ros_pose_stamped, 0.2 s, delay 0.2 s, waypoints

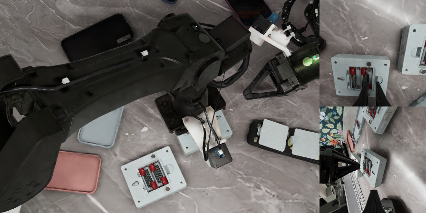R 282 -132 72, -27 80 -53, 33 -44 -83, 0. L 223 -23 58, -14 -8 -99, -42 91 -2, 14. Camera 11 13 723, 35 3 -94, 1 -100 -3
right_pose: {position: {x: 0.2819, y: -0.1320, z: 0.0718}, orientation: {x: -0.848, y: -0.215, z: 0.036, w: 0.482}}
right_gripper: {position: 0.0000}
left_pose: {position: {x: 0.2232, y: -0.0232, z: 0.0584}, orientation: {x: 0.214, y: -0.973, z: 0.025, w: 0.080}}
left_gripper: {position: 0.0137}

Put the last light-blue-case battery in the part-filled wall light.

right_pose: {position: {x: 0.2825, y: -0.1326, z: 0.0721}, orientation: {x: -0.850, y: -0.210, z: 0.033, w: 0.483}}
left_pose: {position: {x: 0.2439, y: 0.0320, z: 0.0832}, orientation: {x: 0.333, y: -0.942, z: 0.013, w: 0.044}}
left_gripper: {position: 0.0204}
